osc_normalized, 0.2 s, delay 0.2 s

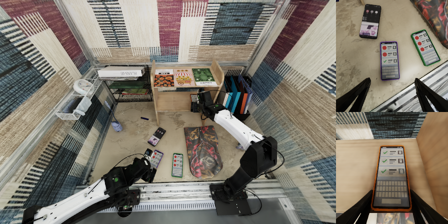R 484 -188 225, 76 -2 -65, -3 -100 0, 70. L 138 151 100, 45 -32 -83, -51 -86 5, 89. Camera -24 37 799, 63 -2 -78, -5 -100 -1

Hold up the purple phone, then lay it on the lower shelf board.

[0.001, 0.001, -0.003, 0.000, 0.000, 0.000, -0.24, 0.002, 0.001, -0.033, 0.002, -0.005, 0.008, -1.00]
